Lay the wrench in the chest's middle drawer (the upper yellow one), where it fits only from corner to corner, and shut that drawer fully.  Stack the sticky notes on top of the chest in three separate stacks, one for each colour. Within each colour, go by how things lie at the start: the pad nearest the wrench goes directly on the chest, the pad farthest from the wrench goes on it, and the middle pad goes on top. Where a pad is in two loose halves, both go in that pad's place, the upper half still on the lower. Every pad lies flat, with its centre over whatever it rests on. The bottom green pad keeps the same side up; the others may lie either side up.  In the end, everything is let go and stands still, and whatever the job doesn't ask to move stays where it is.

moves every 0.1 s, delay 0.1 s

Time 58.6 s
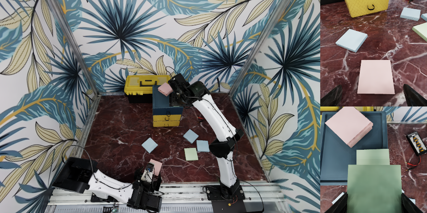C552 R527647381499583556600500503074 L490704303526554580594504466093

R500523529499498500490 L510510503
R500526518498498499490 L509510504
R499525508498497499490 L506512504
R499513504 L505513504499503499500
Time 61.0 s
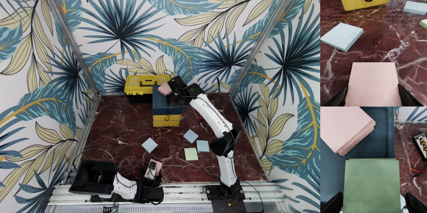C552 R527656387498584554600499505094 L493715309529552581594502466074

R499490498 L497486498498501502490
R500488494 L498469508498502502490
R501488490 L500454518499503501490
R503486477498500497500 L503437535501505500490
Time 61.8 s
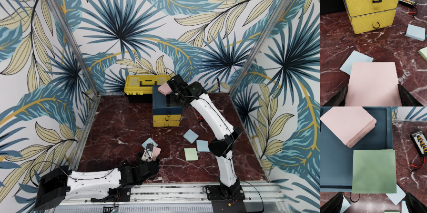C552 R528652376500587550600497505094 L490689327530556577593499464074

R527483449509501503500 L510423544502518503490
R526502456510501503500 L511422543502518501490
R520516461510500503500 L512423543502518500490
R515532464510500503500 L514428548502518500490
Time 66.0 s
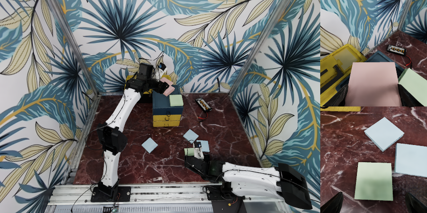C552 R551707323497574567600498507094 L508635410559550563572501431074

R495514513 L505543507493498504490
R494512512501501503500 L502544506493498504490
R493512509 L501532505496499503490
R493513506 L500506504
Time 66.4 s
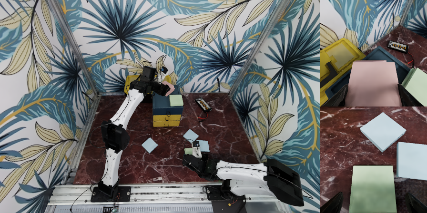C552 R552712327499574567600497504094 L509650410557559558573497431074

R494512505 L501493505504499499490
R496512504 L500495504503499500490
R497510504 L500496502
R497508503 L500497502
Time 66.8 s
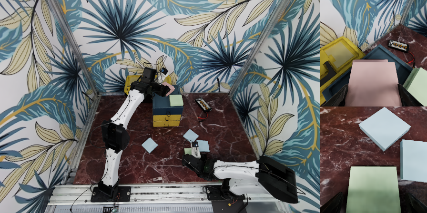C552 R552715327499574568600498504094 L509649411557557559573498431074

R497506502 L500497502
R499507500 L500497501
R500507499499499500472 L501497501501500500521
R501506499499499499472 L501498500501500500521
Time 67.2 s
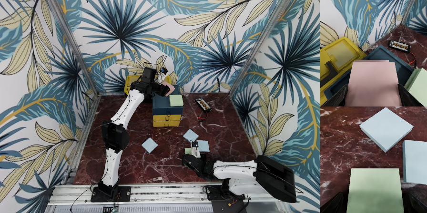C552 R551715328497573569600500504087 L509649412556557560573499432076

R501506499498499499486 L501498500501500500515
R501506498498499498494
R501506498498500499494
R502506497497500499494
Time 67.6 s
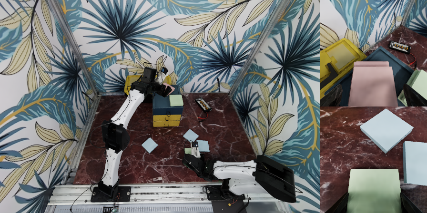C552 R551715329497572569600500504073 L509648412556556561573500432093

R502506497497499498504
R502506496497499498500
R501497496497499499500 L496491496
R499488495497499499500 L493481493
R495472500497499499500 L482471481
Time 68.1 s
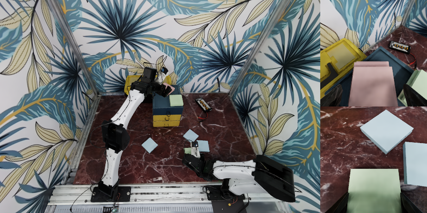C552 R551715328497573569600500505073 L509646411556556561573500432093

R491456507 L473467470
R485437520 L469479447496501502500
R484427528 L467489433496501502500
R486422532 L472505420495502503500
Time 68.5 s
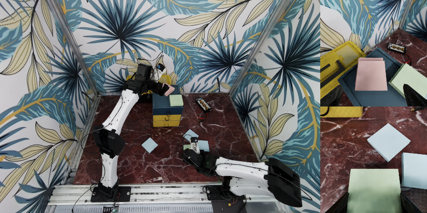C552 R546700333496574568600501504073 L501636397556556561574500433093

R487422531 L479512417496502503500
R488424530499498496500 L483518418497502503500
R488427529498498495500 L486522419497502503500
R488428529498498495500 L485539429497501503500
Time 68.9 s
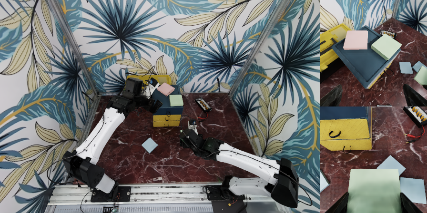C552 R540675345496573568600503503073 L493638367556560558572500430093

R488427529499498496500 L483554439496499504500
R486433534499498496500 L484576460495498504500
R484440539499498496500 L487586476495498504500
R480455547498498496500 L489591488496498503500
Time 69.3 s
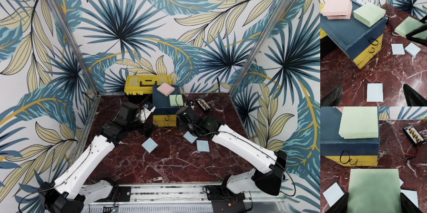C552 R533652359496573569600502503073 L487659347554565554571500429093

R477468552498498497500 L491589492498499502500
R480481546498498497500 L491583494500499501500
R483488538499498498500 L491579496502500500500
R491491518 L493567498503500500500
